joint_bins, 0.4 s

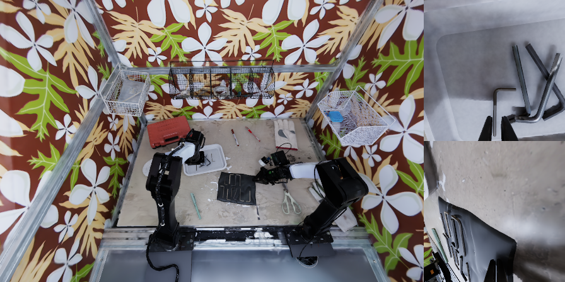R joints 14 99 39 -7 -40 32, 275 -120 17, 12 68 -72, -11 -71 -69, 0. L joints -17 113 75 -40 -3 -19, 390 196 37, 22 0 -98, 1 -100 1, 11. Camera -118 114 892, 61 -1 -79, -5 -100 -2

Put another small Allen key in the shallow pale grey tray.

129 128 128 129 128 129 0 95 103 111 130 124 104 44
